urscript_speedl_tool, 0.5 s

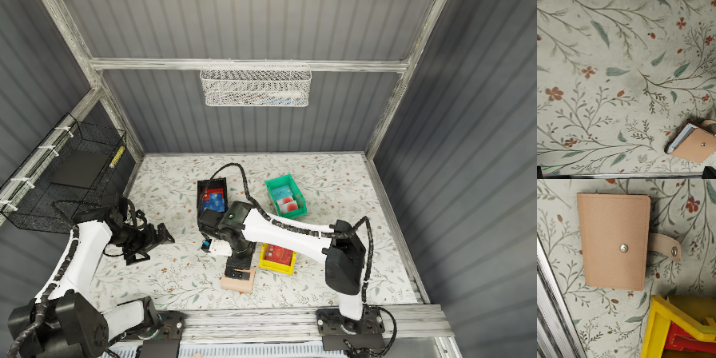R -71 721 275, 1 100 0, 15 0 99, 95. L -346 730 318, 34 93 14, 84 -37 41, 95. Camera 871, 0 77 64, 100 0 0

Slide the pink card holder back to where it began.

halt
